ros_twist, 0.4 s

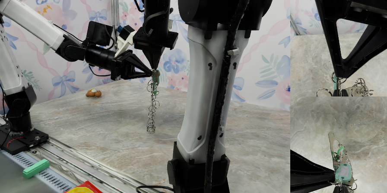R 222 -60 243, 33 27 -90, 33 -93 -15, 2. L 226 -29 215, 24 -95 -22, -96 -20 -18, 2. Camera -304 -423 361, 76 57 -31, 60 -80 -1

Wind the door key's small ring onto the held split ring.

right_twist: {linear: {x: 0.001, y: 0.001, z: 0.001}, angular: {x: 0.00, y: 0.00, z: 0.00}}
right_gripper: {position: 0.000}
left_twist: {linear: {x: -0.001, y: 0.001, z: 0.001}, angular: {x: 0.01, y: -0.01, z: 0.01}}
left_gripper: {position: 0.000}
